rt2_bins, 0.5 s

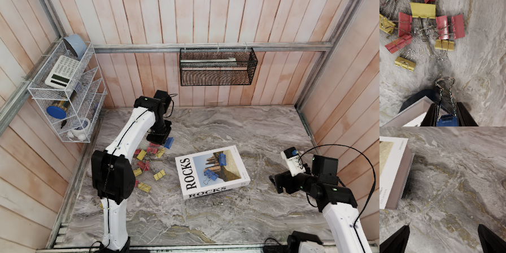R 248 -296 149, 65 23 -72, 33 -94 -1, 88. L 408 162 163, 16 -7 -99, 91 -38 17, 23. Camera -118 60 886, 64 -1 -77, -3 -100 -1

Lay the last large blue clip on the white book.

0 128 128 128 128 128 128 1 102 88 130 128 128 113 238
